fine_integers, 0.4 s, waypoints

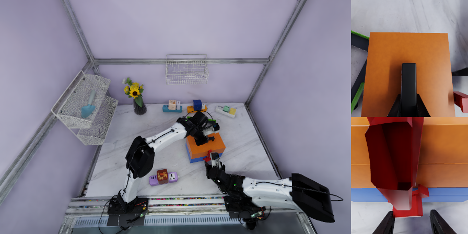R 206 -149 51, 85 17 -50, 20 -98 1, 48. L 299 -124 153, 11 -58 -80, -98 -19 0, 16. Camera -128 63 874, 64 -1 -77, -2 -100 0
20578,-14861,5117,-26330,-2657,-15123,4816,29909,-12415,15289,20441,-16937,6716,1581

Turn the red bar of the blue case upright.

20911,-13988,5917,-25250,-1542,-14924,467,29932,-12438,15291,20471,-16906,6726,0
